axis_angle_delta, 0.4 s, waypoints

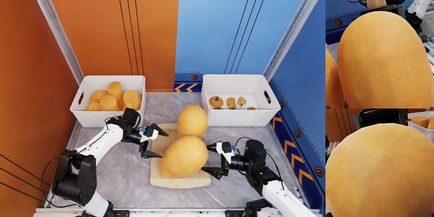R 193 -114 185, 24 96 -17, 97 -25 -3, 93. L 240 62 205, -22 -95 -23, -95 26 -18, 93. Camera -129 57 873, 65 1 -76, 0 -100 -1

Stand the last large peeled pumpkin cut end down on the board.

right position: 0.3 0.3 -0.1; rotation: -0.52 -0.72 -0.45 1.6
left position: -0.5 -1.0 -0.4; rotation: 0.29 0.94 -0.20 8.2; gripper: 9.3
